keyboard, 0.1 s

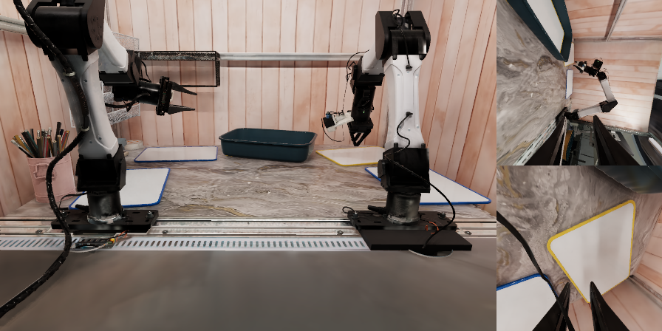R 366 231 1047, 5 94 35, 8 -35 93, 29. L -160 84 893, 93 21 31, 19 -98 9, 39. Camera 314, 0 29 96, 100 0 0

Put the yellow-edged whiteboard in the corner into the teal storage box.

R> d19 f9 s2 k1 x1
